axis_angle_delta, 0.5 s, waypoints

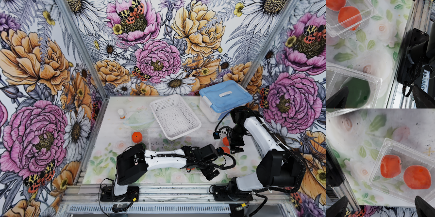R 222 -318 142, -12 -1 -99, 98 -16 -12, 94. L 110 -184 120, 4 -63 -77, -92 -33 22, 93. Camera -120 74 891, 64 0 -77, 0 -100 0

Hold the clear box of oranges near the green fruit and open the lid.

right position: 1.9 -3.5 0.1; rotation: 0.13 0.04 -0.99 36.8; gripper: 9.4
left position: 3.5 -2.2 0.1; rotation: 0.67 -0.57 0.48 3.6; gripper: 9.4
